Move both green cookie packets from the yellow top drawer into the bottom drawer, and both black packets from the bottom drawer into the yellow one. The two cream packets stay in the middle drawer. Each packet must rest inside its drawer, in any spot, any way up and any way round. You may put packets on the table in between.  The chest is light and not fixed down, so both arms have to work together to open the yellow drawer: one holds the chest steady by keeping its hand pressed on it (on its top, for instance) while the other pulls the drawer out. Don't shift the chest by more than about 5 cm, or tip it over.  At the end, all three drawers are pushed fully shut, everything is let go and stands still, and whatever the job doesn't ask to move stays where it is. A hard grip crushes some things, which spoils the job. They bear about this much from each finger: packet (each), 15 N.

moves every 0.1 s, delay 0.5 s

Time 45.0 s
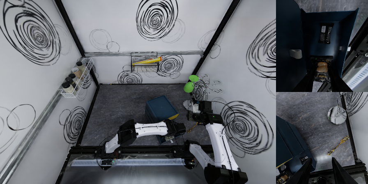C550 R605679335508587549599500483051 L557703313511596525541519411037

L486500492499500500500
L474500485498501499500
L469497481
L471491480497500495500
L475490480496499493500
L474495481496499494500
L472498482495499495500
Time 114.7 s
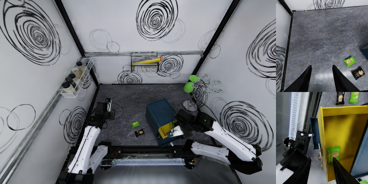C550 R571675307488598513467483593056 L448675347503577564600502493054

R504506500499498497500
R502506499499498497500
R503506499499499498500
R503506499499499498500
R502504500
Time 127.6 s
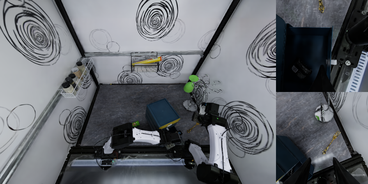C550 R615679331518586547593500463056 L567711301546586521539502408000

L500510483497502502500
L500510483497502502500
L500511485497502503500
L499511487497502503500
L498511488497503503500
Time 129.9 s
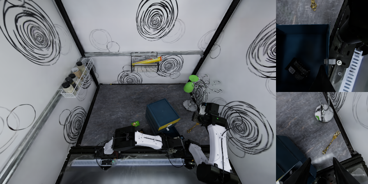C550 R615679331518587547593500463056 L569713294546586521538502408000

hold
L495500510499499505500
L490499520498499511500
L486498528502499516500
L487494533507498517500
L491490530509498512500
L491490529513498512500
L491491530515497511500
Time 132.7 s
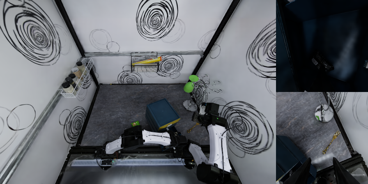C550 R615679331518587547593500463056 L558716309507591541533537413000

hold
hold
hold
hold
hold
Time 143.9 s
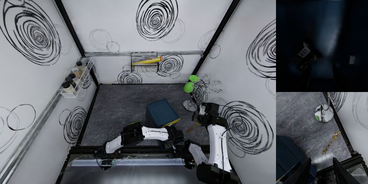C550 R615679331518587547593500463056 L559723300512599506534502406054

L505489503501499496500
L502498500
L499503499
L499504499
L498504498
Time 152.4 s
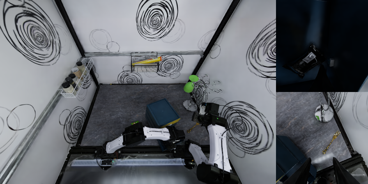C550 R615679331518587547593500463056 L563723292516598488537482409000

L514500514512496490500
L511501517513496492500
L507501517514497494500
L504501513511497496500
L501501509509498497500
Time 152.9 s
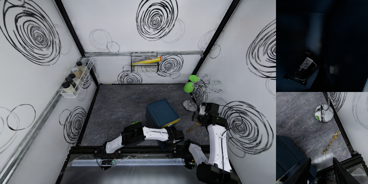C550 R615679331518587547593500463056 L567724294525596491536482408000

L498497503505498498500
L496493498503499498500
L494486497504499498500
L493479498505499497500
L488475498508498495500
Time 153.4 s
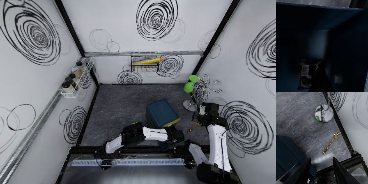C550 R615679331518587547593500463056 L571724298533594501537488408000

L486471498510498493500
L486474502512499492500
L492477506511499491500
L496482509510499491500
L498487510509500493500
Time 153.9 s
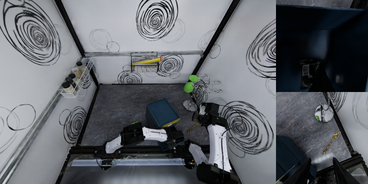C550 R615679331518587547593500463056 L570723299533594504537491408000

L499487510508500493500
L499487510507501494500
L498487509507501494500
L498488510507500495500
L498487509506500495500
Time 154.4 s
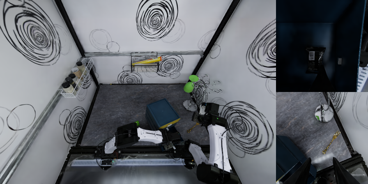C550 R615679331518587547593500463056 L563720299535593512537498407000

L499487508505499496500
L499487508504499496528
L500487507504498496528
L500487507504498496518
L500487506503498496500
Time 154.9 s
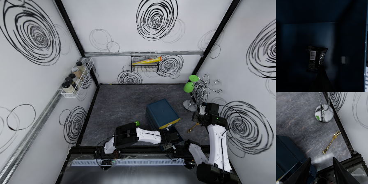C550 R615679331518587547593500463056 L563721301537592515535502406000

L500488505503499496500
L501491503502499497500
L502495501501500498528
L501499500500500499528
L500501499500500500516
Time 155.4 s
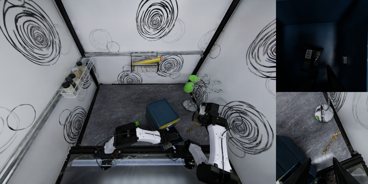C550 R615679331518587547593500463056 L562720301538591517535503406027

L500502499
hold
hold
hold
hold
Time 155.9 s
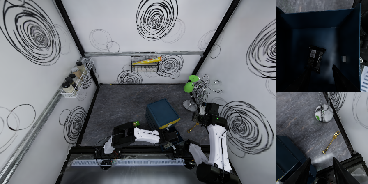C550 R615679331518587547593500463056 L563717303540589520536504407054

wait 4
L501499505505497500495
L502497510510493501495
L503497516515490501492
L506498519518489502492
L507503517517491502492
L505510517515492503492
L501515512510495504492
L502514508506496502492
L504511503503498501492
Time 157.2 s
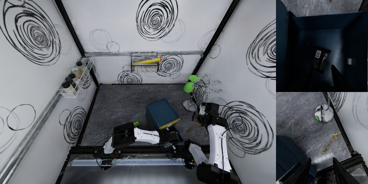C550 R615679331518587547593500463056 L562715306539587530541513410047

L505510501502498500492
L504513500501499500492
L503514500501499501492
L503514496493495500492
L502514493486491501492
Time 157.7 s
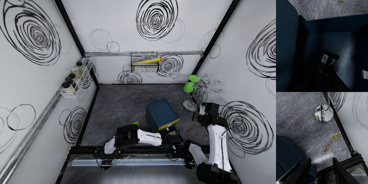C550 R615679331518587547593500463056 L563717311535583544546526415032

L502512489481489501492
L503511486479488501493
L499512487482488502494
L497514488486489504495
L496516488489490505495
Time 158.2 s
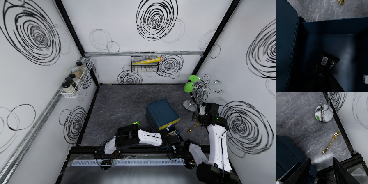C550 R615679331518587547593500463056 L564718311535583544548524416018

L497515488491491505495
L497513490493493505500
L496511493495496505500
L496506494497499504500
L496501494497500504500
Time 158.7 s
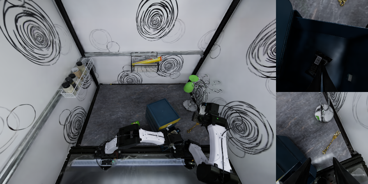C550 R615679331518587547593500463056 L566718307533588533559508420003

L494496493497506503506
L493490492497511502500
L492488492498518501500
L490487492498524499500
L494490494498528498500
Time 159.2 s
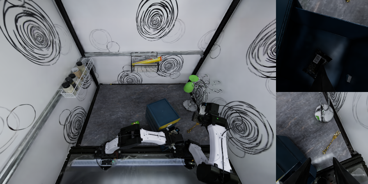C550 R615679331518587547593500463056 L566719306530590531564505423000

L497495498498529497500
L501497500499522497500
L503498498499514497500
L505495496499509497528
L505494496499505497528
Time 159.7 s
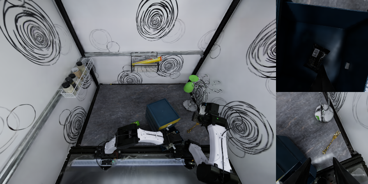C550 R615679331518587547593500463056 L562718303532592524551505414000

L503494497499503498518
L502495498499502499500
L501495498
L500496499
L500498499499501500528
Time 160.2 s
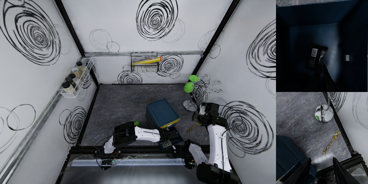C550 R615679331518587547593500463056 L562718303537591517533504406018

L500499500499500500528
L499500501500500500516
hold
hold
hold
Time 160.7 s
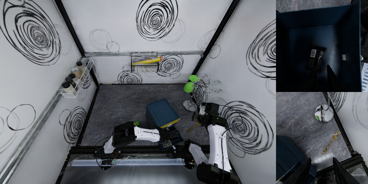C550 R615679331518587547593500463056 L562717303539591516531503405033

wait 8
L502499504505494500495
L503497509510488499495
L505498515515485499492
L507498518518484498492
L510502516518486498492
L511506516517488498492
L511512513512491499492
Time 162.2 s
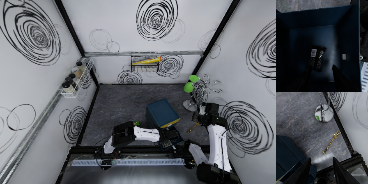C550 R615679331518587547593500463056 L562717304539591517532504405052

L508516508508494500492
L507515504505496500492
L507513502503497499492
L506514501503498499492
L505517500502498500492
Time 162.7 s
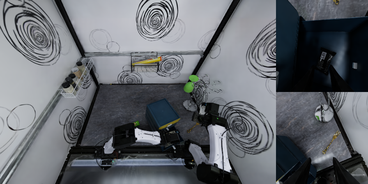C550 R615679331518587547593500463056 L562715309536585538545519413038

L503520500502498502492
L500524499502498503492
L499522499502498503492
L499519499502498503492
L499517499502498502494
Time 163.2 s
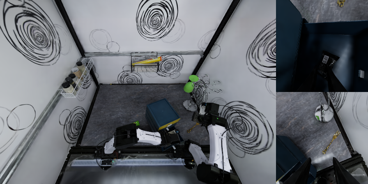C550 R615679331518587547593500463056 L564716311537583542548522415024

L499517499502498503495
L499517499501498503495
L499517498501498503495
L499514496496496503500
L501508494491495502500
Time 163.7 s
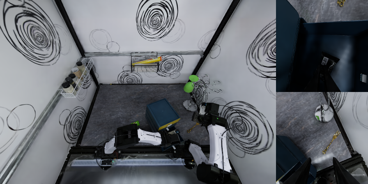C550 R615679331518587547593500463056 L564718311537583542548522415010

L501508491486493502500
L499509489483493502506
L497508487484494503500
L495509487485494504500
L495509487488495504500
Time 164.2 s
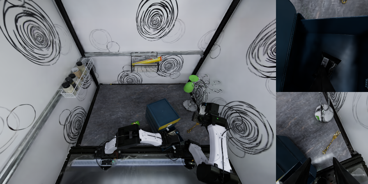C550 R615679331518587547593500463056 L565720311536582544551523417000

L495509488490496504500
L495508487492496504500
L496508487493497505500
L495508489494498505500
L495508489495500504500
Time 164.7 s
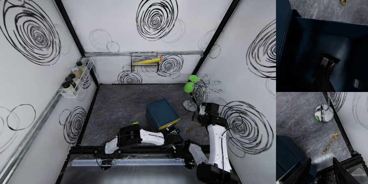C550 R615679331518587547593500463056 L566720309534587537558512419000

L495508490495501504500
L495508490495501504500
L495508491495502504500
L495508491495502504500
L495507492496502504500
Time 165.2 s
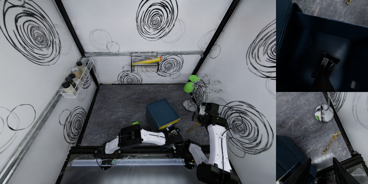C550 R615679331518587547593500463056 L567720308532588535563508423000

L495507493497501504500
L495507494498501504500
L496506495498501503500
L496506496498501502500
L496506497
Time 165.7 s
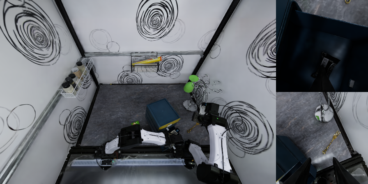C550 R615679331518587547593500463056 L567720307531589534563507423000

L496506497
L496506497
L496506498
L496505498
L496505498
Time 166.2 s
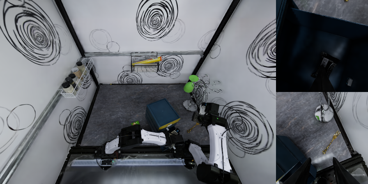C550 R615679331518587547593500463056 L567720306531589532563507422000

L496505499
L496504499
L496504500
L496504500
L496504500
L496504500
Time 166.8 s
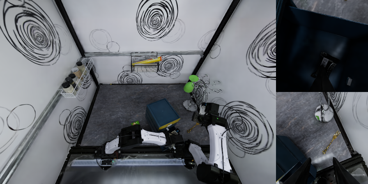C550 R615679331518587547593500463056 L567721306531590531562506422000

L496504500
L496504500
L496504500
L496504500
L496504500
L496499500
L496494499
L495489499
L495484499
L495484499
L496485500
L495485501500506500500
L494484500499512499500
L493484499497517498500
L494484501497520497500
L496484503497522496500
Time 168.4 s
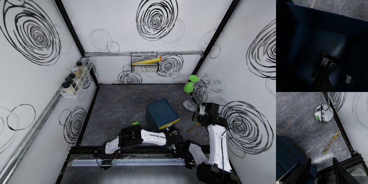C550 R615679331518587547593500463056 L566721305530591530562506421000

L497484505497522495500
L499483507500516495500
L501483509502509496500
L502483510504504496527
L502483512504501497527
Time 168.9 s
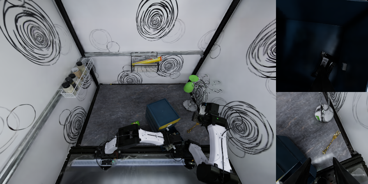C550 R615679331518587547593500463056 L564721301533592519548501412000

L501483513504500497518
L503482514505499496500
L503482511505499496500
L504483511504499496500
L505484510504498496500
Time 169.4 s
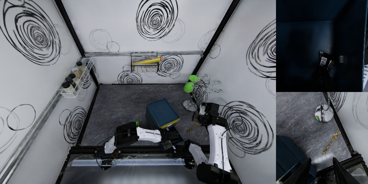C550 R615679331518587547593500463056 L563721299537593508533495406017

L508485510503498495528
L510486508503498494528
L511488505502499494516
L510491503502499495500
L509494502501500496500
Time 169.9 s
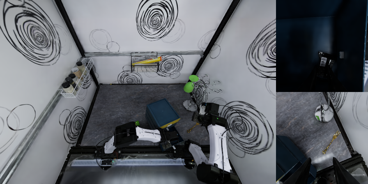C550 R615679331518587547593500463056 L560721299534594508531497405026

L508495501501500497500
L506496500
L505497500
L504497499
L503498499
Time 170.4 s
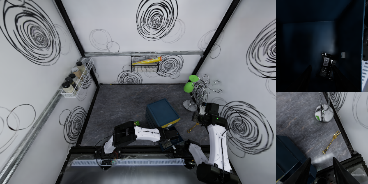C550 R615679331518587547593500463056 L561718301536593511532498405054

L502499499
hold
hold
hold
L498499496498500505495
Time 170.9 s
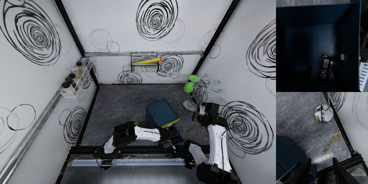C550 R615679331518587547593500463056 L562717302538592511532498405054

L497497494497500510495
L494500490495501516492
L487512486493502522492
L478531483492502525492
L472540482491502525492
L473539485493502521492
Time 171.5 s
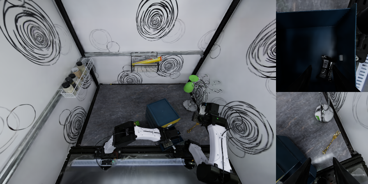C550 R615679331518587547593500463056 L564715302539591512533498405051

L479534488494501515492
L484528491496501510492
L488525491496501508492
L488526492496500508492
L488528492497500508492
